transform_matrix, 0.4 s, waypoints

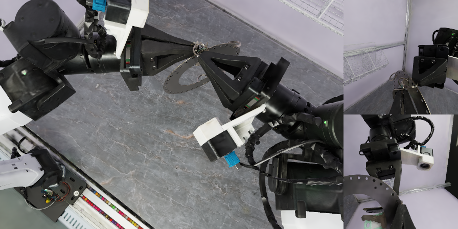R 337 65 444, -2 99 10, 16 -10 98, 2. L 340 105 430, 59 -80 8, -80 -59 6, 2. Camera 169 7 769, 22 16 -96, 58 -81 0
right matrix: -0.987 0.158 -0.025 0.337 -0.040 -0.097 0.994 0.065 0.155 0.983 0.102 0.444; gripper: 0.002
left matrix: -0.001 -0.804 0.594 0.340 0.102 -0.591 -0.800 0.105 0.995 0.060 0.083 0.430; gripper: 0.002

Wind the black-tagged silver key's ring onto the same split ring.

right matrix: -0.989 0.143 -0.027 0.336 -0.042 -0.107 0.993 0.064 0.140 0.984 0.112 0.449; gripper: 0.000
left matrix: -0.050 -0.813 0.581 0.339 0.167 -0.580 -0.797 0.106 0.985 0.058 0.164 0.437; gripper: 0.000
